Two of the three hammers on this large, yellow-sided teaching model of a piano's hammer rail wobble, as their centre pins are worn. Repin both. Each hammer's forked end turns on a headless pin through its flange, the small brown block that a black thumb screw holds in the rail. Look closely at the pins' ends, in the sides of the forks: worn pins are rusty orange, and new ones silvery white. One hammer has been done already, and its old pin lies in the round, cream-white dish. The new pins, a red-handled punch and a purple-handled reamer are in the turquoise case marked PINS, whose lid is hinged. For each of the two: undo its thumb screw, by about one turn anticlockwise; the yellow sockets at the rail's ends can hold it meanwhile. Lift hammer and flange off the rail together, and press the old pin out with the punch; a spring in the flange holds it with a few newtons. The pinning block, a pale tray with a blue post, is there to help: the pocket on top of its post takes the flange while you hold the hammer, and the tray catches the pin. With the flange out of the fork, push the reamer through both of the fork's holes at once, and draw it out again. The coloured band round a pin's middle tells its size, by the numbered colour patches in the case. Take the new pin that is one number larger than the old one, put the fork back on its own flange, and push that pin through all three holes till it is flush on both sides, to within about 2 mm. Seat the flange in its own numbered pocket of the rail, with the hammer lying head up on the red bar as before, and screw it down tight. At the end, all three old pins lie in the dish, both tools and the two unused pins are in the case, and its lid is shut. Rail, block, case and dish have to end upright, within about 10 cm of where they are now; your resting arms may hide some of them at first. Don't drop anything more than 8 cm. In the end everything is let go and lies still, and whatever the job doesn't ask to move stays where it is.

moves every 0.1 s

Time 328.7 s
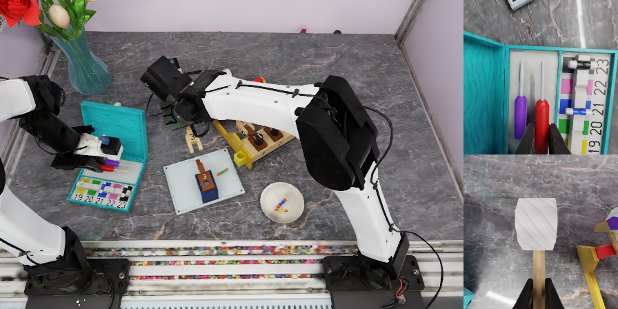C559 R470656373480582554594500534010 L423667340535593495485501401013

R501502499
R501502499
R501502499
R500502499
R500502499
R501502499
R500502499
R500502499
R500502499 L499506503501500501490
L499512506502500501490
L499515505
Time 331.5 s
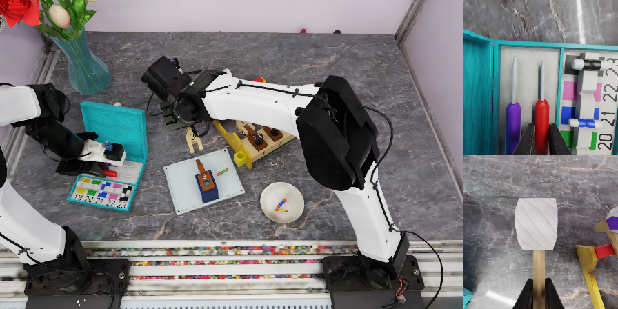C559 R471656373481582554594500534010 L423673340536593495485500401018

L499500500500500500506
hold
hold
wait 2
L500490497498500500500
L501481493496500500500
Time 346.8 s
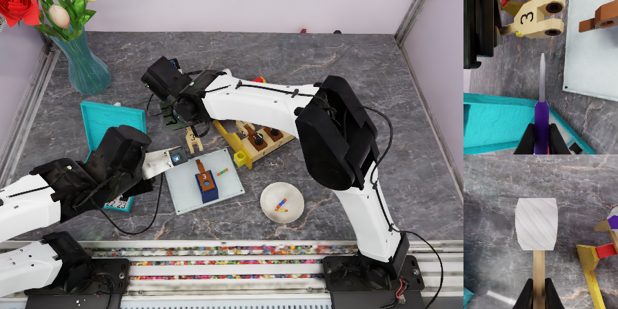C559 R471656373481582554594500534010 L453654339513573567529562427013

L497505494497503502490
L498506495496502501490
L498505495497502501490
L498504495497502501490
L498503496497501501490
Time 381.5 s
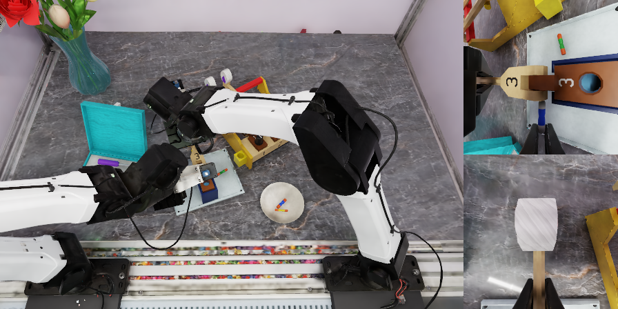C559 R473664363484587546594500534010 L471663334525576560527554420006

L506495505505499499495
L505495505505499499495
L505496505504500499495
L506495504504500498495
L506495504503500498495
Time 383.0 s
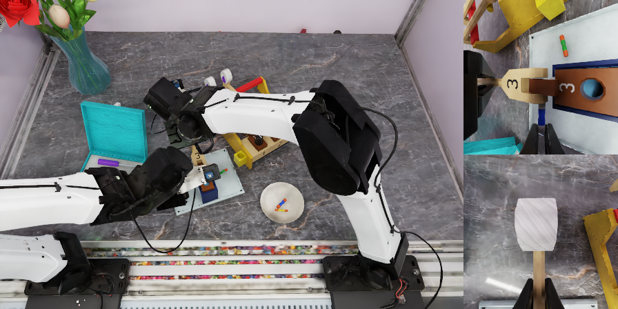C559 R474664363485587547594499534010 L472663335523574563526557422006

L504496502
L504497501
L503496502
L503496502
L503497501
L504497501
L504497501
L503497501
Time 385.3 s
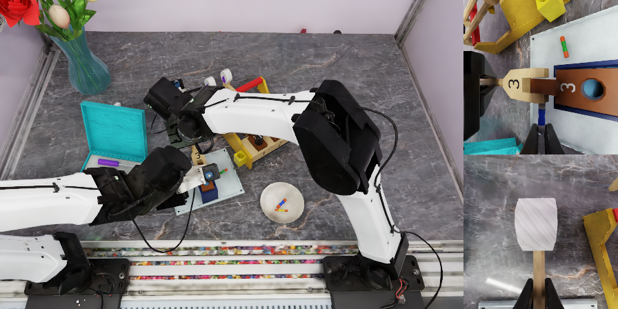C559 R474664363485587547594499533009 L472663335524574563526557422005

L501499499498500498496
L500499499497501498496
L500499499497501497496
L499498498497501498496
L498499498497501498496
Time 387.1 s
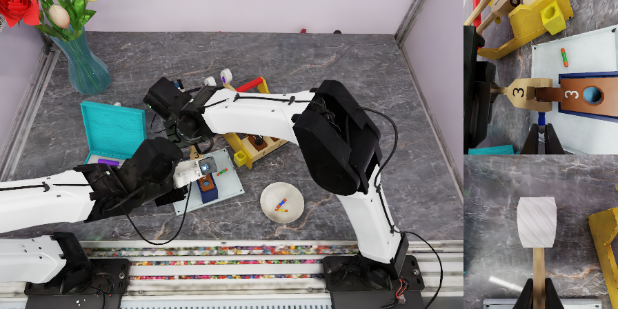C559 R473664363483587546594501534009 L473661335532574559530551419005

R502500501 L492505497498499505496
R503500502 L492505497498499504496
R503500502 L493506498498499504495
R502500501 L494506498499499503496
R502500501 L494506498499499503496
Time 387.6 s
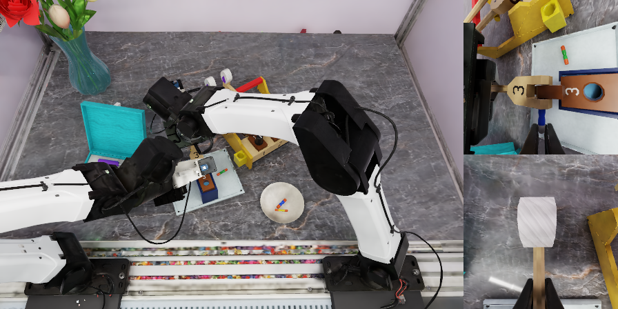C559 R473664363483587546594501534009 L473661335531575559529551419005

R502500501 L495506498499499503496
R502501500 L495506498
R502501500 L496506497
R502501499 L497506497
R502501499 L497506497
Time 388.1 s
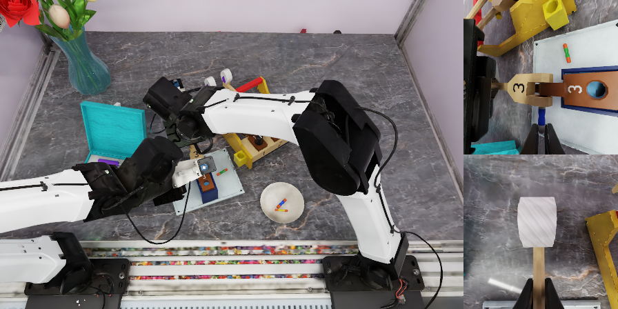C559 R473664363483587547594500533009 L472661335530575559530552420005

R502501499 L497505497
R502501499 L498505497
R502501499 L498505497
R502501499 L498505497
R502501499 L498505497
R502501499 L498505497
R502501499 L498504498
R501501498 L498504497
R501501498 L498504498
R501501498 L498504498
L498504498
L498504498
L498504498
L498504499
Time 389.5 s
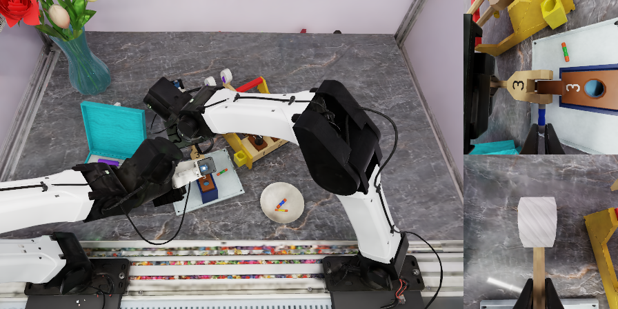C559 R474664363484587546594499533009 L472661335529575559529551419005

L498503499
R497499501
R497499501 L504494503
R497499501 L505493504502501497495
R497499501 L505493503502501497495
R497498502 L503493502503500497495
R496498503502500502492 L500494501504500498495
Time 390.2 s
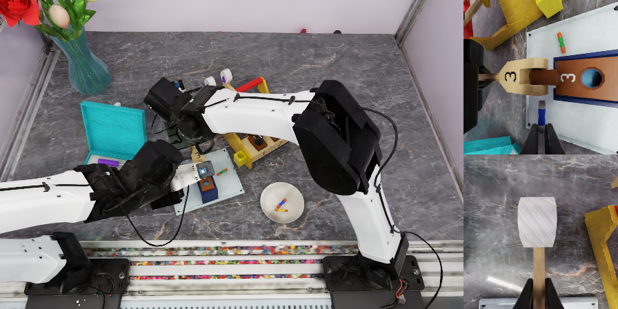C559 R474664363485588546594499533009 L470663334527577558528551419005

R496498503503500502492 L496495499505500499495
R497499503503500502492 L493499496505500500495
R498500501503500501492 L498499497504501500495
R500502500 L504497499
R501502499 L507496501
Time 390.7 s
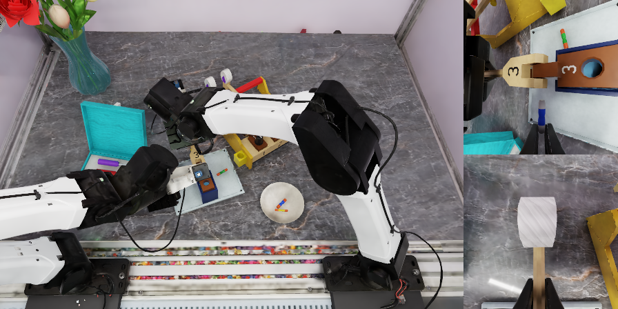C559 R473665364483587547594501533009 L468663333527575561529554421005

L505497501
L504497502
L504497502
R501498499 L504497501
R501498499 L504497501
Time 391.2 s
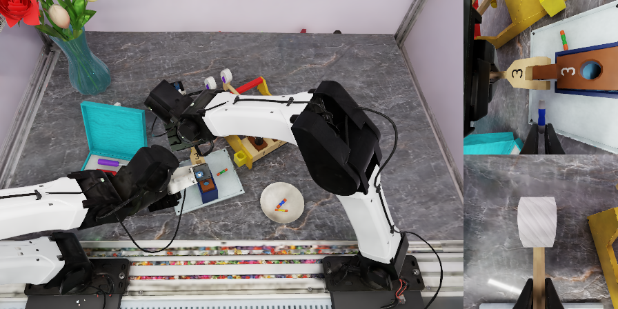C559 R473666363483586547594500533009 L469662333527574561529554421006

R501497500 L504497501
R500496501 L503498501
R500496501 L502498501
R500496501 L502498501
R500496501 L501498501
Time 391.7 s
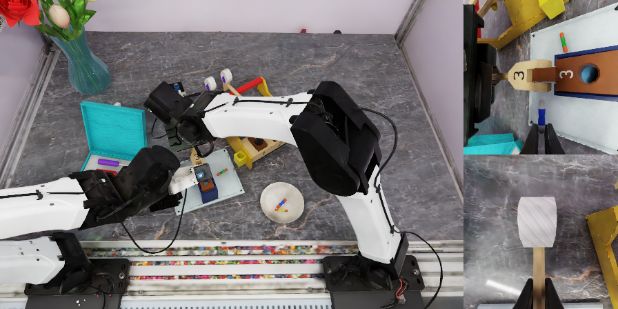C559 R473666363484586548594499533009 L469662333528574561529555421006

R500497500 L501498501
R500497500 L501498501
R500497500
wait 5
L501500501
L501499501
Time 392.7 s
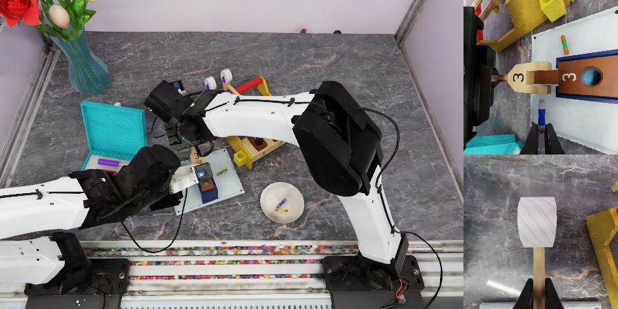C559 R473665363483586549594500533009 L470662334528574562528555421006

L502499501501500501495
L502500501
L501501501502500501495
L501500501
L502499501503501500495
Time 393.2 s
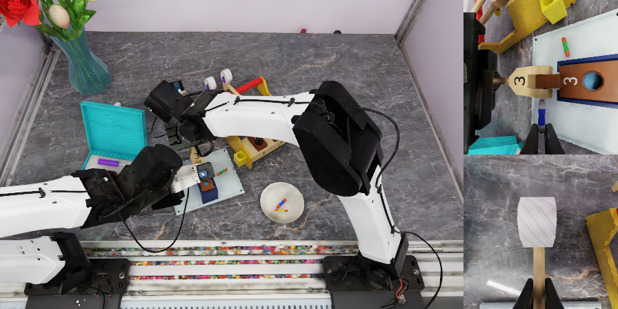C559 R473665363483586549594500533009 L471661334528573563528556422006

L501501501
L501502500
L499503499
L499504499
L499503499
L499503499
L499503499
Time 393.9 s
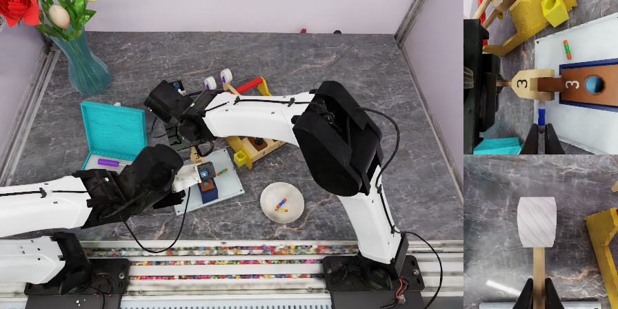C559 R473665363483586549594499534009 L471661335528572564527558423006

L499503498
L499503498
L499503499
L498503499
L498502499
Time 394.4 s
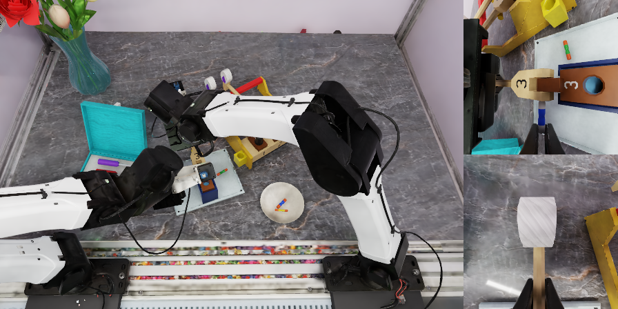C559 R473665363483586549594499534009 L471661335529571564527558423006

L498502499
L499502499
L499501499
hold
hold
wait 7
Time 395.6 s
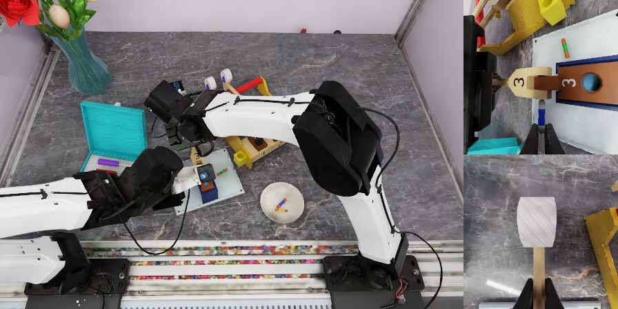C559 R473665363483586549594499534009 L471662334528572563527558423006

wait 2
L501499501501499500495
L502498502
L502498503502498500495
L503498504503498501495
L504497504504498500495
L504496505504498500495
L504495506504498499495
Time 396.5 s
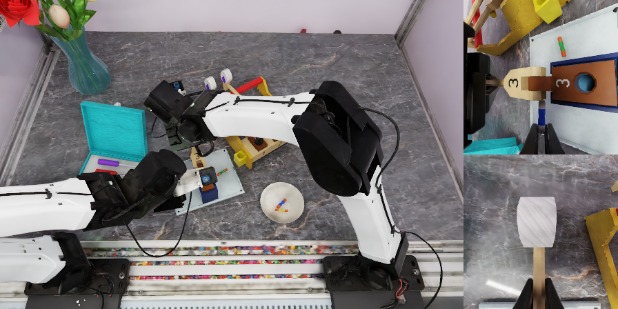C559 R473665363483586549594499534009 L471663334527572564525559423006

L504496505503498499495
L504496505503498498495
L504495505503498498495
L504494505503498498495
L503495505502498498495
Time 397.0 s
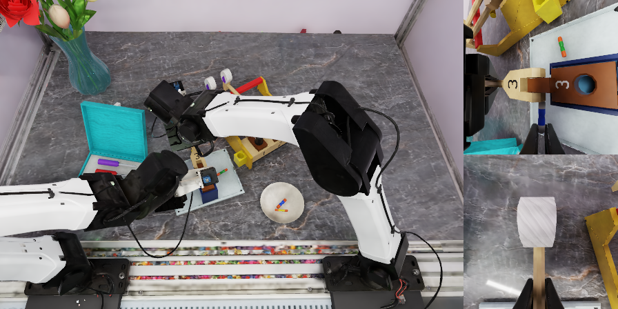C559 R473665363483586549594499534009 L472663334526572564524560424006

L503495504502498498495
L503495504502499498495
L503495504502499498495
L503495503
L504495503
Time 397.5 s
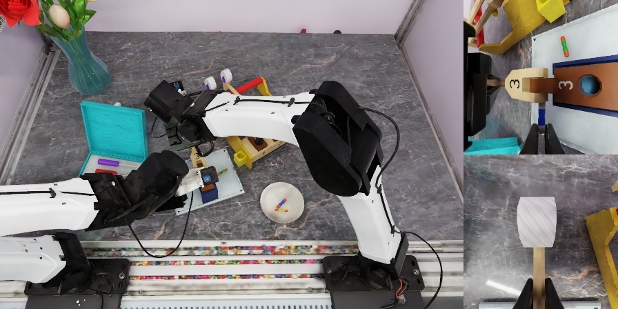C559 R473665363483586549594499534009 L471663334525571566526560424006

L504496502
L504496502
L504496502
L503496502
L503496501
L503496501
L503496501
L503497501
L503497501
L502497501
L502498501
hold
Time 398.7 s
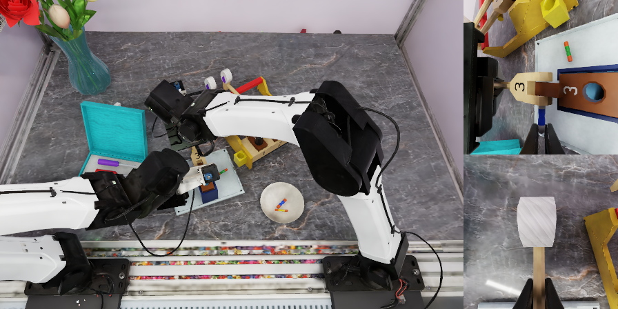C559 R474665363484586549594499534009 L472662335526570566527561425006

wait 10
L499501499
L500501499
L500501500
L501501501501500500495
L502501501
L503501501502500501495
L503501501
L503501501503500501495
L503501501503500502495
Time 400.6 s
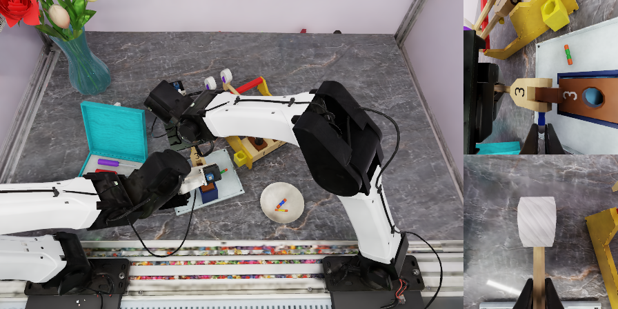C559 R473665363483586549594500534009 L473662335526569567527562426006

L503500502503500502495
L503500502503500501495
L504500502504500501495
L506499503504500501496
L507499503505500501496
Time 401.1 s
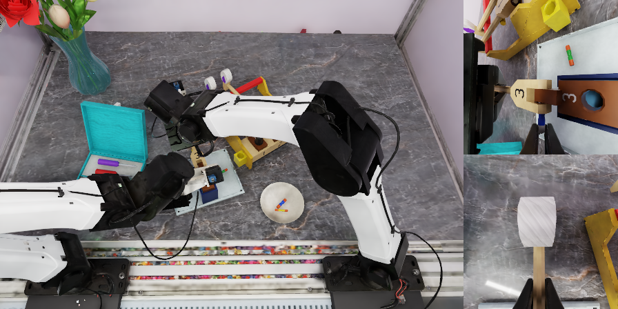C559 R473665363484586549594499534009 L474662336525567570526565428005

L508498503505500500496
L508497503505500500495
L507497503505500500495
L507497503505500500496
L507497503505501500496
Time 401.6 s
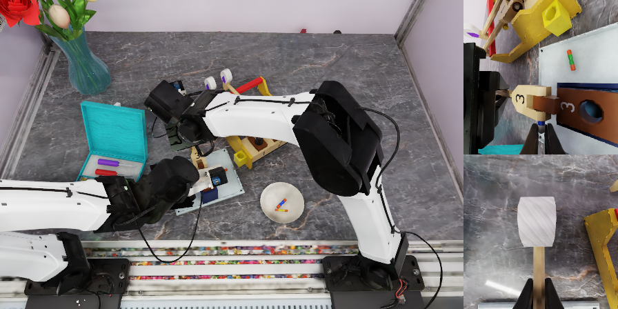C559 R474665363484586549594499534009 L476662336524565572525568431005

L508497503505501500496
L507498503505500500496
L507498502504500500495
L506498502504500500495
L505499501503501500495
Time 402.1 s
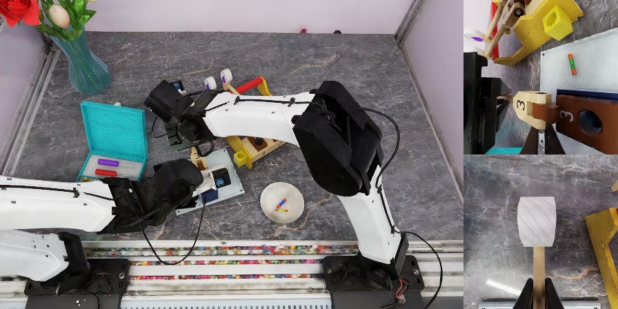C559 R473665363483586548594499534009 L477661337524562575524571433005

L506500501
L506500500
L505499500
L505500500
L505500500
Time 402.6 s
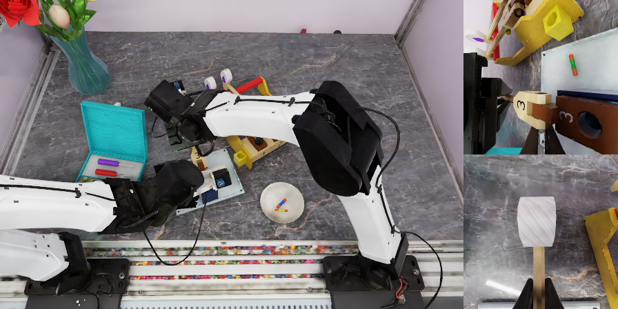C559 R474665363484586549594499534009 L477661337523562575523572434005

L505500500
L505499500
L504499500
L504499500
L503499500
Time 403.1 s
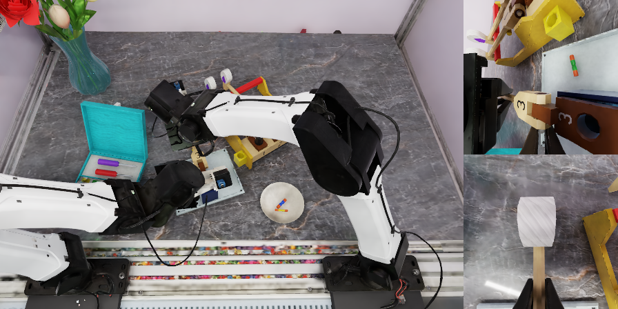C559 R474665364484586549594498533009 L477661337523561576523573435005

L503499500
L503499500
L503499500
L503499500
L503499500
L503499500
L503499500
L501500500500500500514
L498501501499500501508
L496501499499500500506
L495503496498502500500
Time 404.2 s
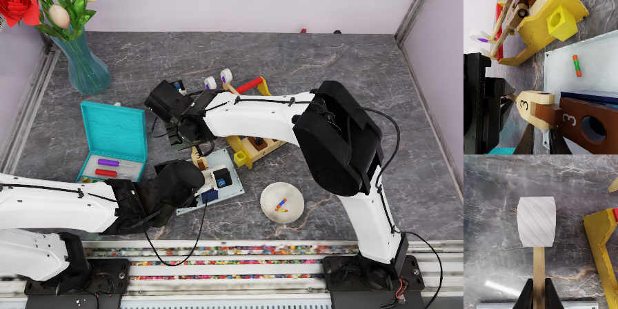C559 R474665363484586549594498533009 L477661338522559577524574437014

L491502494498504498508
L487502492498506497508
L480503492499506498505
L472506493499504500500
L472510495499502505500
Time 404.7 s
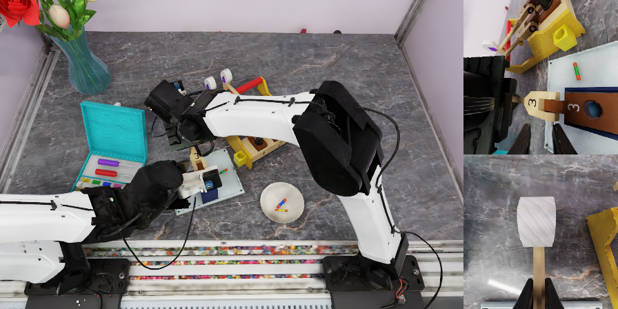C559 R473665363483586548594500533009 L476657336536553577528572437021

L475516495497500509500
L481520495496499511500
L480522496495498511500
L479522496495497511500
L478523496494497512500
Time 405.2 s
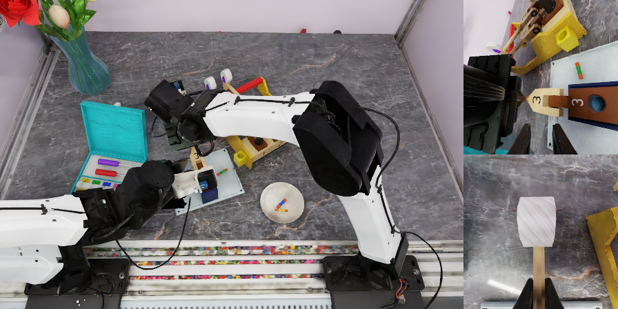C559 R473665363483586548594500533009 L475657336538552577528573437021

L480521496495497511500
L484517496495498510500
L487514495496498508500
L490510497497499506500
L493506498498499504500
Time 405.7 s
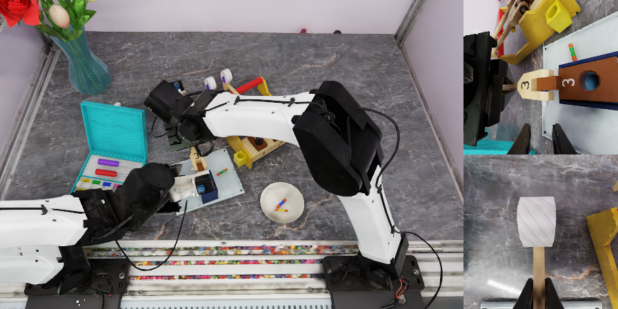C559 R473665363483586548594500534009 L471661335532558575523572435021

L496503499
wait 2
L501498501
L502498501
L502498501
L502498501
L501498501
L501498501
L501498501
L502498500
L491512486487504504500
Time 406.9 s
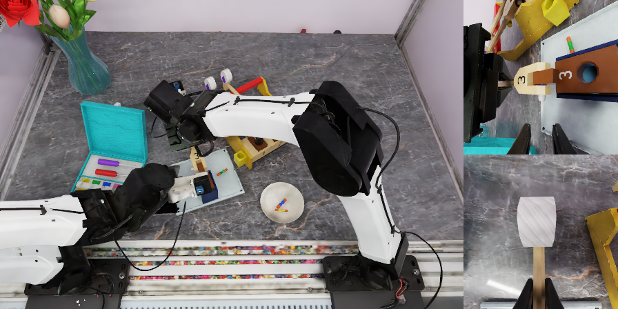C559 R473665363483586549594500534009 L470662334531560574522571433021

L481526471473508508500
L464517460458507505500
L453505452447505501500
R502499499499499499492 L446485461448500497500
R503497498 L447476466451497495500
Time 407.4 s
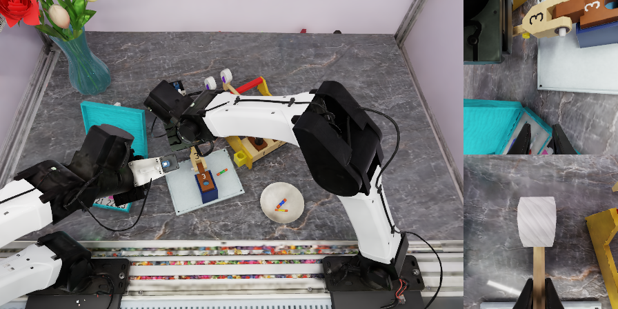C559 R473665363483586549594500534009 L451657333526583549531541414021

R503492498 L460480478464498497500
R503487498 L474486489476500499500
R502483499 L492496487485505499500
R501481500500500500491 L501499487491506498500
R502484499 L505501487494505497500
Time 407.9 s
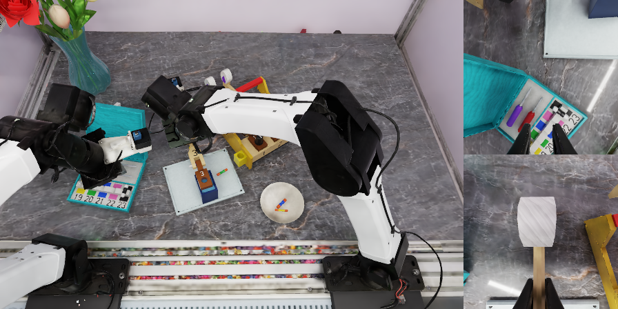C559 R472662364482585549594500534009 L440652333523592531536521409021

R504490498 L506500490495504497500
R506492497 L505500492496503497500
R505492497 L505499493496503497500
R504492497 L504499495497502498500
R504492498 L503499497
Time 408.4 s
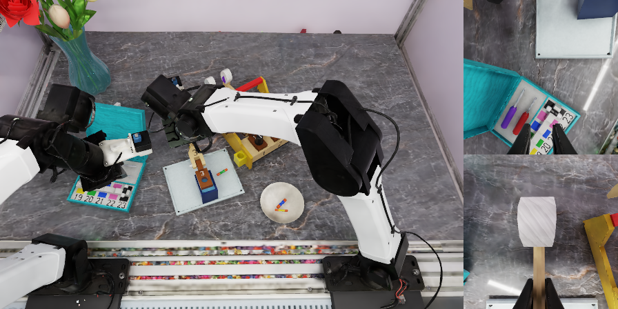C559 R473662363483586548594500534009 L441652331526593527534518408021

R503491498 L502500498
R502492499
R501494500
hold
hold
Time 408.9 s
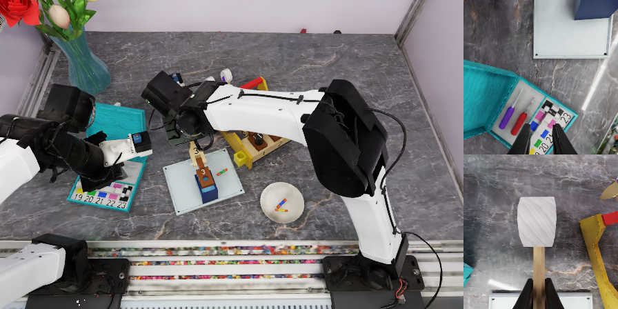C559 R473659363483586549594500534009 L441652330526593526533517407021

R500503500
R500502500
R500502500
R500502500
R500502500
R500502500
R500502500
R500502500
R504495499498499498491 L494495493495495501515
R508489497497498496491 L489490486489489502515
R516471505497496497491 L482471488484478503508
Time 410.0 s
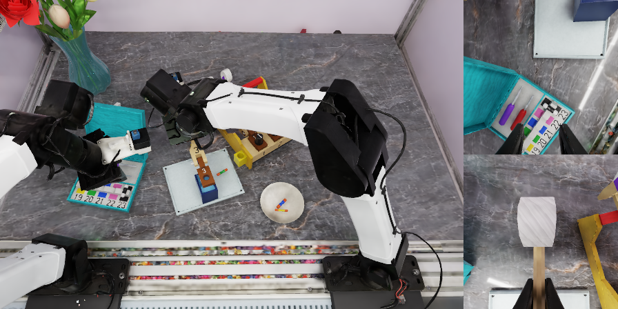C559 R474657363484586548594498535009 L441649329525594524537513408035

R525457513497494498491 L475458492481468504500
R533446523498492501491 L473459511482459504500
R537439531499491504491 L474470523482454504500
R540449536500488504491 L479490540481453504500
R540462537500486504491 L482500554482453505500
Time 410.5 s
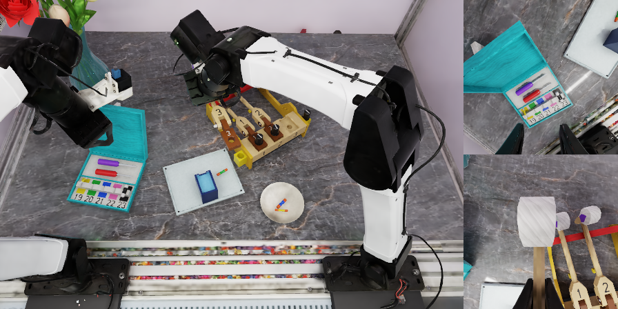C559 R487636376479585549592500540009 L435634343513598516575501434035

R543481539500484503491 L485504562484455506500
R545491541501483503491 L486503564485457507500
R545496545503483503491 L487506556487463507500
R543498548506484504491 L488510548488468507500
R533515543507486504491 L489518526489478506500
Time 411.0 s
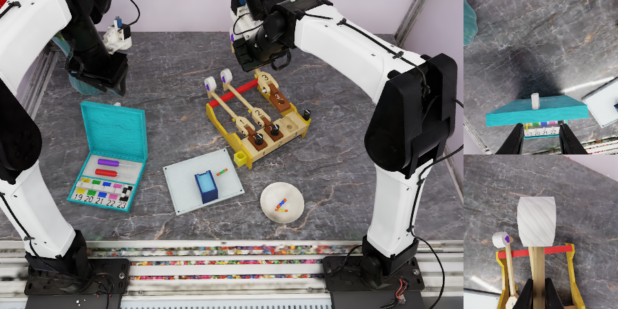C559 R511632396474583550588499548010 L435635373504600507596498471035

R524534538507488504491 L491522510489486505500
R510554522504491502491 L491517496491492504500
R499564509500493502491 L491510494494495503500
R492559503499494502491 L491505495496496503500
R491552501498495502491 L492503495496497503500
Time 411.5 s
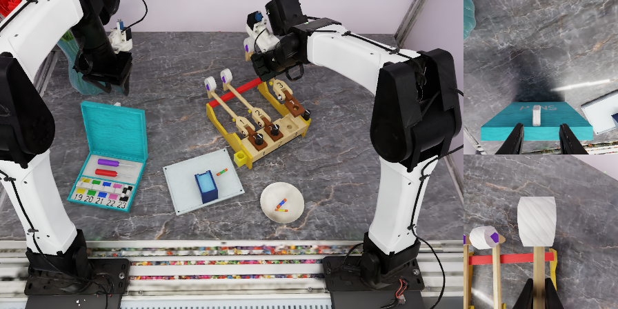C559 R519648402473582551585496552010 L434639375502600502598498479035

R493544499497496502491 L492504495496497503500
R494540497496497502491 L491504495496498503500
R494533496496497502491 L492505495496498502500
R495528496496497502491 L494505496497499502500
R494523497496497502491 L497503497
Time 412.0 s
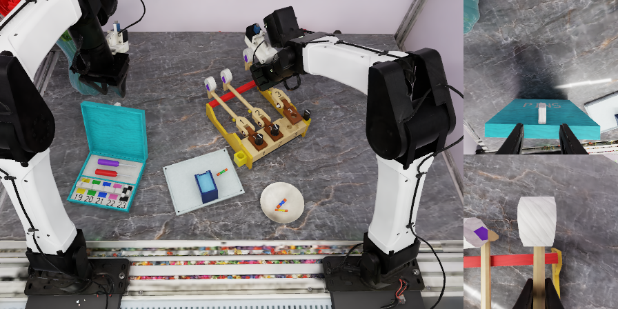C559 R519655402473582550585496553010 L432640374500600500598500481035

R494520497496497503491 L500501498
R494521496496497502491 L501501498
R495521496496497502491 L501501499
R496519496496498501491
R498513496497499501491
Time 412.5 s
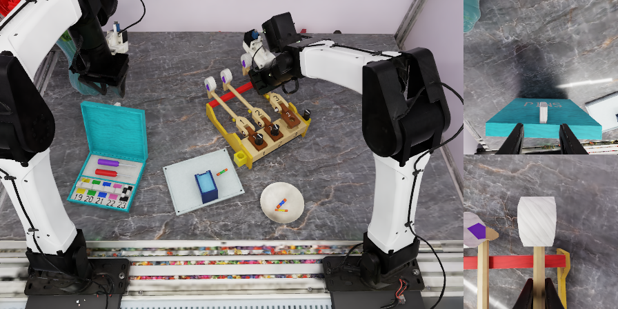C559 R518659401471583547584499554010 L432640374500600499598500481035

R499504499
hold
R500497501
R501498501
R501498500
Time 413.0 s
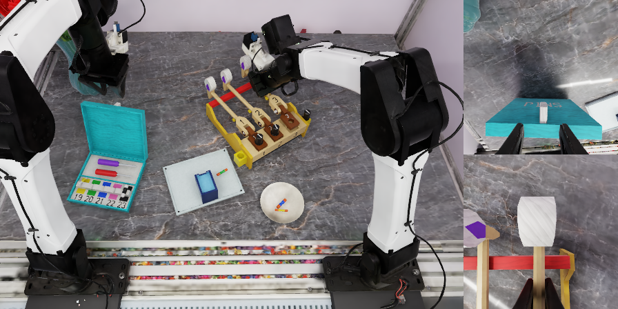C559 R517660401470583547584500555010 L432640374500600499598500481035

R501498500
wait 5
R499500500501499500491 L501506499498500500500
R498502501502499501491 L502512497497500500500
R498505501 L501518496494500500500
R498506501 L501521498493500500500
R498506501501499501491 L501520502494500500500
R498506501500499500491 L501518502494500501500
